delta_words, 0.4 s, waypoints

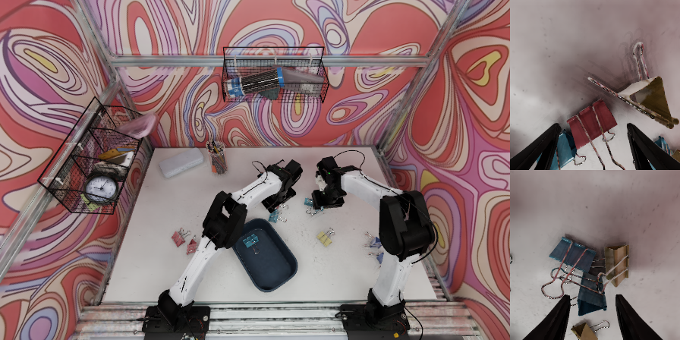R 263 834 502, -3 99 16, 99 1 13, 53. L 89 858 535, 3 97 23, 80 -16 58, 78. Camera 884, 0 77 64, 100 0 0

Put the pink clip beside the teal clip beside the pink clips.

R left 1 down 5 away 2 tipaway 0 close 1 L right 2 down 3 away 1 tipright 1 close 1
